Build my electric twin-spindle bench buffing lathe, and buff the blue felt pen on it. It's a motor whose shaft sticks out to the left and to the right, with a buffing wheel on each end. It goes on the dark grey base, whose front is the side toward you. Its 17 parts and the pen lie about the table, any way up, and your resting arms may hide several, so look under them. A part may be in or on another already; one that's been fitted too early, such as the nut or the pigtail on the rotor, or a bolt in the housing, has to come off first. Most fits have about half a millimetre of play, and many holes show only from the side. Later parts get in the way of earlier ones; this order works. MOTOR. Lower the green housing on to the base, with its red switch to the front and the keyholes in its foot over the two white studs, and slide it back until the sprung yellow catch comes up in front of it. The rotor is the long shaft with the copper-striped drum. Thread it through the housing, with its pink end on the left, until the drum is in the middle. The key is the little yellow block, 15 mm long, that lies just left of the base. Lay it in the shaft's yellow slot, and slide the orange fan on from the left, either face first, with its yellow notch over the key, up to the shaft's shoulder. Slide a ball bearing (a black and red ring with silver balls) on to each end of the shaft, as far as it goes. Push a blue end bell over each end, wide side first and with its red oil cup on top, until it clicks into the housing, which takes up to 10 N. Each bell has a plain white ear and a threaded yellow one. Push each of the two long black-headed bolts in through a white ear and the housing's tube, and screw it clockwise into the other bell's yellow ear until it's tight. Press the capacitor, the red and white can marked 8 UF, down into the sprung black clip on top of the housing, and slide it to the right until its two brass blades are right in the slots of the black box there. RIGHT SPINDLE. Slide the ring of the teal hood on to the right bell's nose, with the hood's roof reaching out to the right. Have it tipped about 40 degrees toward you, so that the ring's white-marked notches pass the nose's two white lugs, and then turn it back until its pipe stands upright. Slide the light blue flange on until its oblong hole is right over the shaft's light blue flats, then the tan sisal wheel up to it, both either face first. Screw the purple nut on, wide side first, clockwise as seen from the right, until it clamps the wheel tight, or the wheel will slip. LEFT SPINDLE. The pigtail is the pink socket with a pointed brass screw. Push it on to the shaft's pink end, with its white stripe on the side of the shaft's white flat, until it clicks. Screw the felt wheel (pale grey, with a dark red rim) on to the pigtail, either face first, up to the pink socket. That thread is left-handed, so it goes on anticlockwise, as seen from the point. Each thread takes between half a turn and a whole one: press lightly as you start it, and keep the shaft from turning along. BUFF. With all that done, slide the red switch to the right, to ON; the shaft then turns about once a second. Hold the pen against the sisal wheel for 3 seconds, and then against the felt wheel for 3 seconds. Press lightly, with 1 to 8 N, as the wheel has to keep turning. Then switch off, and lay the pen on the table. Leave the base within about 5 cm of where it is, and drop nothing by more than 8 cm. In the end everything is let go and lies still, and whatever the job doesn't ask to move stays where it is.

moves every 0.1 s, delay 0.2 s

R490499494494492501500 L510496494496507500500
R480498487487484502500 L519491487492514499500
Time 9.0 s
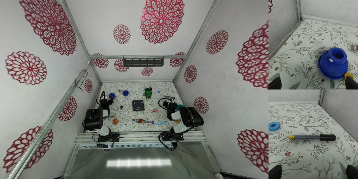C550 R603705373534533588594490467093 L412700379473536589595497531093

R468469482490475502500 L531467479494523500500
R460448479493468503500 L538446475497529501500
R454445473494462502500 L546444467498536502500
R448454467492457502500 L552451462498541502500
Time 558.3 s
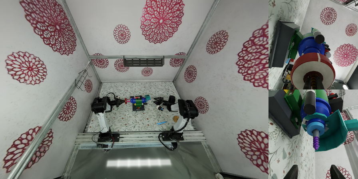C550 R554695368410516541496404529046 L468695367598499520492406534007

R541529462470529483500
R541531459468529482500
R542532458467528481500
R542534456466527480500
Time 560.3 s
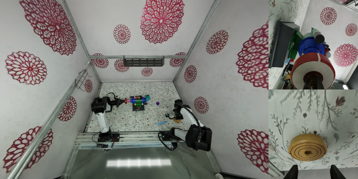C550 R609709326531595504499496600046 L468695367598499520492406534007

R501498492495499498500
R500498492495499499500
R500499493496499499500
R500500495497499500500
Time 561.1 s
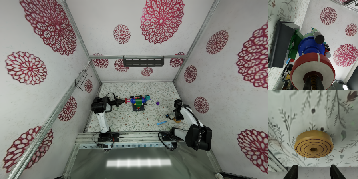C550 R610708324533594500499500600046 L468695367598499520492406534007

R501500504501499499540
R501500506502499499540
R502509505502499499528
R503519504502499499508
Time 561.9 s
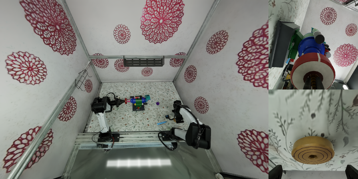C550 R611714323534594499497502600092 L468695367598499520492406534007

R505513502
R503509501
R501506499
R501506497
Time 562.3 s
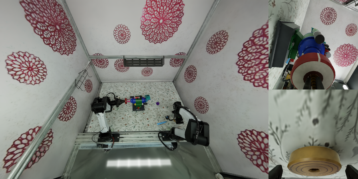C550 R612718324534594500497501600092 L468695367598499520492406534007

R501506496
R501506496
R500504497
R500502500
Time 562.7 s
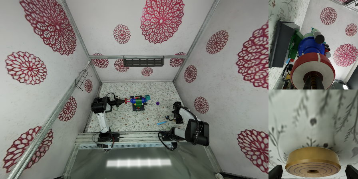C550 R613719324534594499498501600092 L468695367598499520492406534007

hold
hold
hold
hold
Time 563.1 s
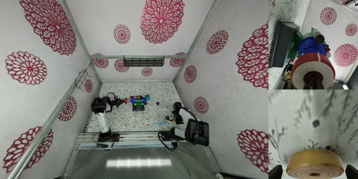C550 R613719324534594500498501600092 L468695367598499520492406534007

R499500499500500500460
R499500499500500500460
R499500500500500500460
R499500500500500500460
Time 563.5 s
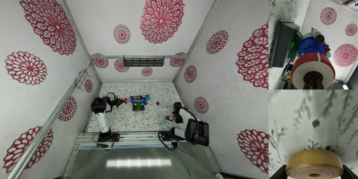C550 R613719324534594500498501600075 L468695367598499520492406534007

R499500500500500500460
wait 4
R495489500500500504490
R490479500500498508490
R480471511505495514490
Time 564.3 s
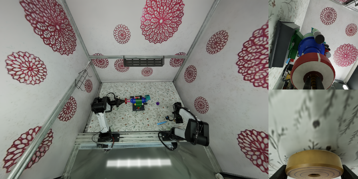C550 R613719324534594500498501600075 L468695367598499520492406534007

R472468521509492519490
R463468530514489526490
R455469535516487531490
R450468540519485534490
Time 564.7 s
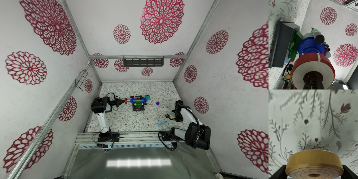C550 R606711328519598508493493600075 L468695367598499520492406534007

R447467543521483535490
R447469544522482536490
R447470545523481536490
R447470549524480536490
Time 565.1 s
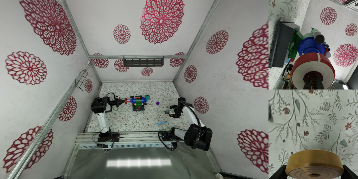C550 R593703338486596525487473595075 L468695367598499520492406534007

R447468552526480536490
R448466553528480536490
R449465552529480536490
R448466549530478536490
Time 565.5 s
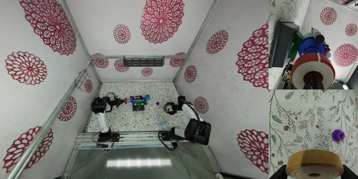C550 R580700349451581533486455588075 L468695367598499520492406534007

R448467546530476536490
R450473544528475536490
R452477542526475535490
R459479541522479530490
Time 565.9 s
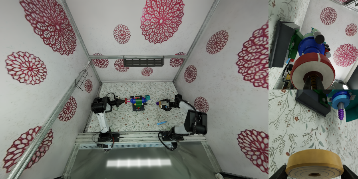C550 R566698361423554534488436576075 L468695367598499520492406534007

R465478540520483526490
R466477527518486519490
R465479514516487515490
R474479505513490511490
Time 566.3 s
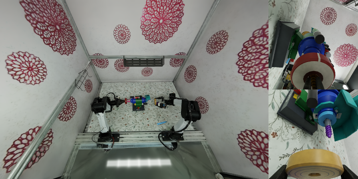C550 R555700371409532527493425566075 L468695367598499520492406534007

R484483501508493509490
R493488501505496507490
R496490500503496506490
R496492499502496505490
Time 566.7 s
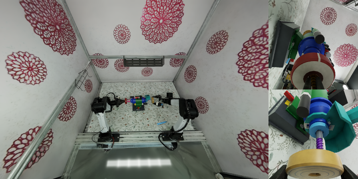C550 R549697372406525525494419559075 L468695367598499520492406534007

R496492498502496505490
R496493499502496504490
R497494500502497503490
R498497500
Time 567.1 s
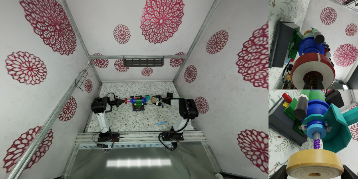C550 R548696372405521523496418558075 L468695367598499520492406534007

R498497501
R499498502
R500498502
R500499502
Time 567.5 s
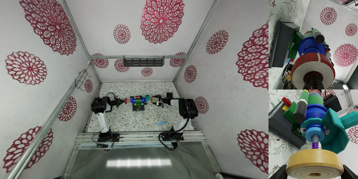C550 R548695372404519521496418557075 L468695367598499520492406534007

hold
hold
hold
R498501501
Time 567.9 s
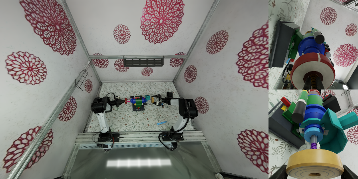C550 R548695372404519521496418557075 L468695367598499520492406534007

R495501502
R493501502
R493502502
R494503501
R494505501499503498490
R492505498
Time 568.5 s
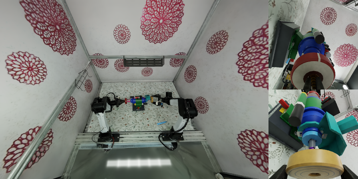C550 R546694373404518521496418556075 L468695367598499520492406534007

R491505497500501499490
R494503498
R495501499
R496502499
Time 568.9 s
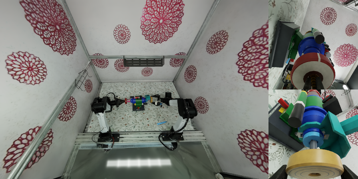C550 R544695372404519521496418558075 L468695367598499520492406534007

R497502499
R497501498
R498501499
hold
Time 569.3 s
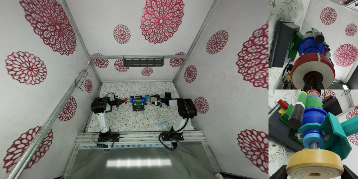C550 R543695372404519520496418558075 L468695367598499520492406534007

hold
hold
hold
hold
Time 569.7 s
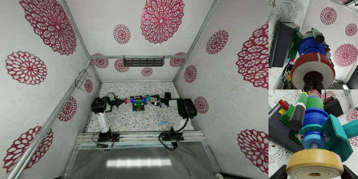C550 R543695372404519521496418556075 L468695367598499520492406534007

R494500501499502499490
R488499503498502499490
R483499502
R482499501
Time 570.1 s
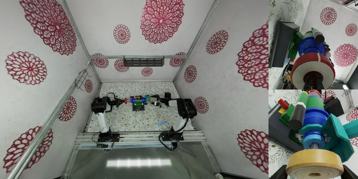C550 R541695372404519521496418557075 L468695367598499520492406534007

R485499501500501500490
R486499500
R491500500
R495500500
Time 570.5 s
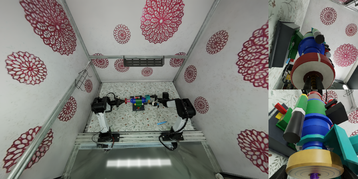C550 R535695371404520521495418558075 L468695367598499520492406534007

R496500500
R496500500
R496500500
R496500500
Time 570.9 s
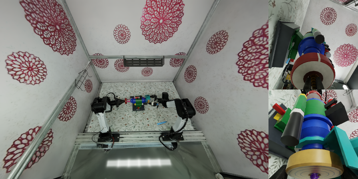C550 R535695371405520522496419558075 L468695367598499520492406534007

R496500500
R496500500
R496500500
R496500500
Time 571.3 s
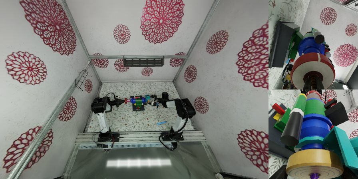C550 R535695372405520522497419558075 L468695367598499520492406534007

R496500499
R496500500
R496500499
R496500499501499500514
R496500500501499500508
R496500500501499500507
hold
R503497502
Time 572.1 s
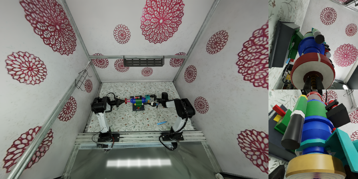C550 R534696371404520521496419558083 L468695367598499520492406534007

R503497502
R503497502
R502498500502499500500
R502499498502498500500
R512500497
R521502495
R535498495498499501500
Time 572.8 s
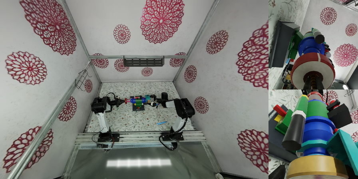C550 R534696371404520521495418557083 L468695367598499520492406534007

R547496496494502500500
R542495495487505501500
R532495492482505501500
R518500489473507502500
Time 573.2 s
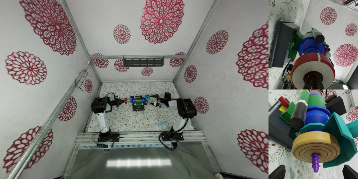C550 R547695373405521525497417556083 L468695367598499520492406534007

R511504490466508503500
R510505492460512503500
R512506496456515502500
R514506498454517501500
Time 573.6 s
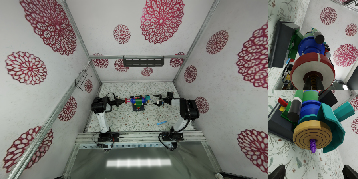C550 R550695372406525525502432574083 L468695367598499520492406534007

R515507498453518500500
R515508498452520500500
R515509496451520500500
R515509496451522500500
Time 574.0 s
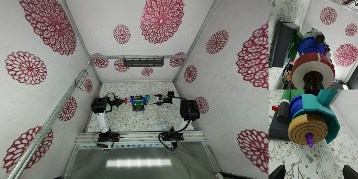C550 R553697373410534527514464592083 L468695367598499520492406534007

R516508496452523499500
R514509494452523499500
R513509492453523499500
R514509492453524498500
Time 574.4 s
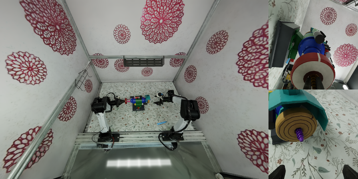C550 R555698375415546527532502595083 L468695367598499520492406534007

R514510491453524498500
R515511492453525498500
R515514491453526498500
R515517490453527497500
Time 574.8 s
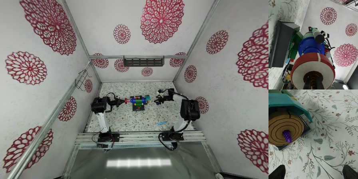C550 R558698376422556526551534579083 L468695367598499520492406534007

R515518489453528496500
R515516489454529495500
R514515488455529495500
R513514486456529494500
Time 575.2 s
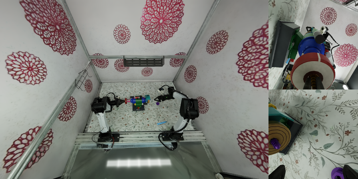C550 R562700378429567522568556546083 L468695367598499520492406534007

R513514486457529494500
R513513486457529493500
R514513485457530492500
R514513484458531491500
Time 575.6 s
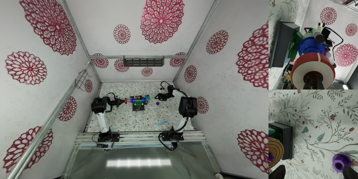C550 R565702379438577515578562506083 L468695367598499520492406534007

R514513483459531490500
R514512482460531489500
R514511482461532487500
R514510481461532486500
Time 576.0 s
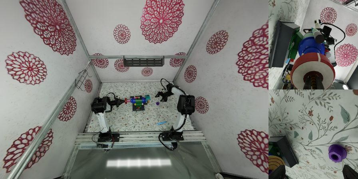C550 R568704380447584507578552464083 L468695367598499520492406534007

R514509480461532486500
R514509481463530486500
R514509480464528486500
R512508480469522488500
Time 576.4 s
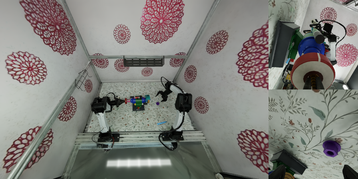C550 R571706381457590497566529431083 L468695367598499520492406534007

R510506481474517490500
R508504478480510493500
R506502478484506495500
R505501478487503496500
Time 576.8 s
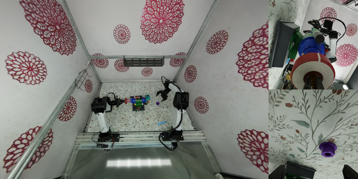C550 R573708382462592489553512416083 L468695367598499520492406534007

R505501480489501497500
R505501481490500497500
R504501482490500498500
R504501484491500498500
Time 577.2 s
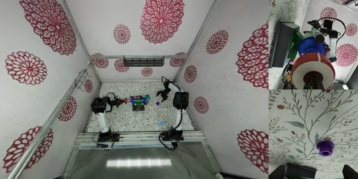C550 R573708381463592487551508414083 L468695367598499520492406534007

R503501487492500499500
R502500490495500499500
R501500494497500500500
R501499497
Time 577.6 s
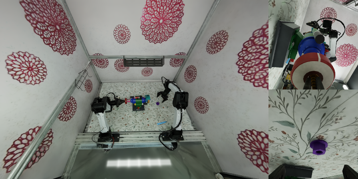C550 R574708378465592480551501414083 L468695367598499520492406534007

hold
hold
hold
hold
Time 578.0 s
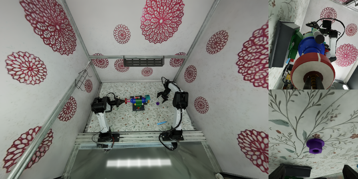C550 R574708377465591479551500414083 L468695367598499520492406534007

R500500503502500500461
R499501506503501500461
R496511502503501500480
R492520497
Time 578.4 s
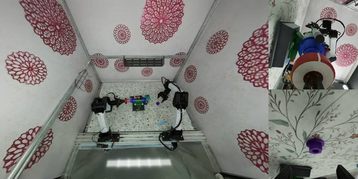C550 R574708377465591479551500414046 L468695367598499520492406534007

R489527493501501500500
R486525495
R487516502505500501500
R489511503506500501500
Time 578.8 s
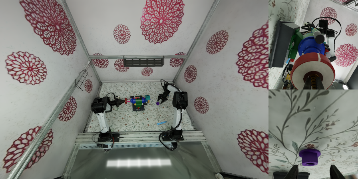C550 R572717373465590475551496414045 L468695367598499520492406534007

R493503506506500501500
R494499505505500501500
R495498505504500501500
R495498505504500501500
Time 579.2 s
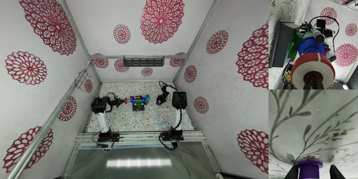C550 R571720372465591476551496414045 L468695367598499520492406534007

R495498505505500501500
R495498505504500501500
R495498504504500501500
R496498504503500501500
R498498502
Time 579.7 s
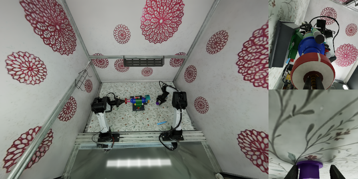C550 R570720373465591478551498414045 L468695367598499520492406534007

R500498501
R501498500
R501498499
R501498499
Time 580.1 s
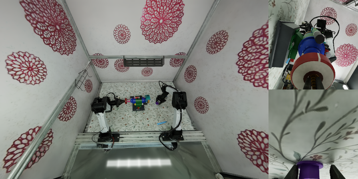C550 R570720373465591479551500414045 L468695367598499520492406534007

R501498499
R501498499
R501498499
R501498499
R501498499
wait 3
R500499498499500500460
R500499499499500500460
R500500499500500500476
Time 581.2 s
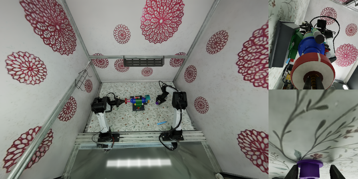C550 R569720373464591480551500414025 L468695367598499520492406534007

R500500500500500500475
R500500500500500500475
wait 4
R500489501502498501490
R500477502504497501490
R498474505510492503490
R496475509516487505490
